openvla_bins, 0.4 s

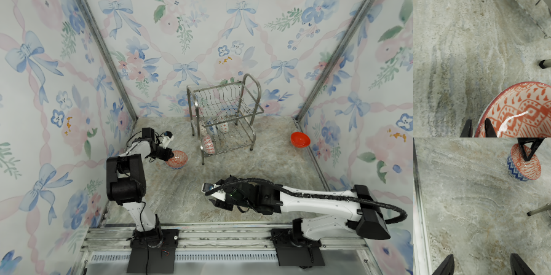R 29 228 706, -64 13 76, 25 -90 37, 55. L -195 96 945, 44 23 87, 85 20 -48, 12. Camera 877, 1 -63 -78

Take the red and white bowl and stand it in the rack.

128 128 128 128 128 128 153 195 154 95 127 166 173 0
